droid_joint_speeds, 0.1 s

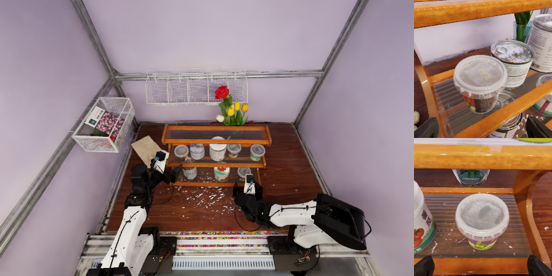R joints 62 81 20 21 57 35, 255 -127 85, 93 -3 -35, -2 -100 1, 92. L joints 3 47 25 4 32 10, 301 224 212, 82 -51 -26, -52 -85 0, 84. Camera -123 59 891, 64 1 -77, 0 -100 -1

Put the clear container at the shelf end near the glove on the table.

[-0.09, 0.04, 0.03, 0.09, -0.07, -0.09, 0.00, -0.05, 0.11, 0.06, 0.07, -0.07, -0.03, 0.09]
